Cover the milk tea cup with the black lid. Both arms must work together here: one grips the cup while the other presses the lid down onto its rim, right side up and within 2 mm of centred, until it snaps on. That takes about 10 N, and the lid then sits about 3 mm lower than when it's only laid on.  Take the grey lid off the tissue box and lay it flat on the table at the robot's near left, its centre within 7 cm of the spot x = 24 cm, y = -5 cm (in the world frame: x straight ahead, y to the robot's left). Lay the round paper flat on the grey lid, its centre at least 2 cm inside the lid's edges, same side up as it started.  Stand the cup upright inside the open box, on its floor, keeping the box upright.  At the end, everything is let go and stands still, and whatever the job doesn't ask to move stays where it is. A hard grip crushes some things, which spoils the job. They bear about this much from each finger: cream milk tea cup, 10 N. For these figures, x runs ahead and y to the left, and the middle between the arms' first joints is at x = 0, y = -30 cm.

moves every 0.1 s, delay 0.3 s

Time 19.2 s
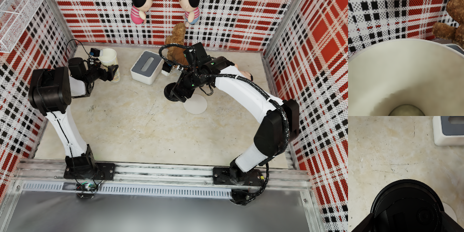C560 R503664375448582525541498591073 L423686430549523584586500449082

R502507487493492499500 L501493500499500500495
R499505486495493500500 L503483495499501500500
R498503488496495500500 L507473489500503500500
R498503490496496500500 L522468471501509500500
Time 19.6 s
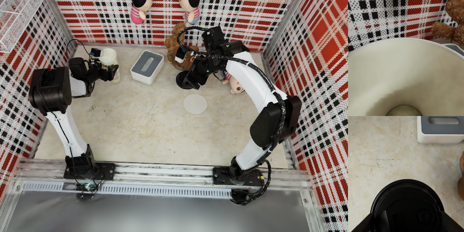C560 R513659383448582525539497592073 L423687430550524583586499449076

R499503491496496501500 L537463456504516500509
R498502493497497501500 L556468443505524499500
R499502495 L569474439505531499500
R499502498 L578481444505535499500
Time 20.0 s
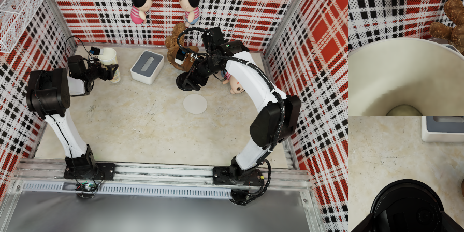C560 R513660381448582521536499593073 L425683426551526582585497448076

L583486448505536500500
L585490453504536500500
L585493456504536500500
L578495459504533500500
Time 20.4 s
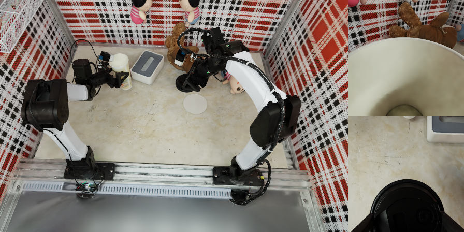C560 R512660379446582519534501594073 L445678410572525565568495427076

L572497465505530500500
L552505475505523500500
L535512481504516499500
R495501502 L516511489504510499500
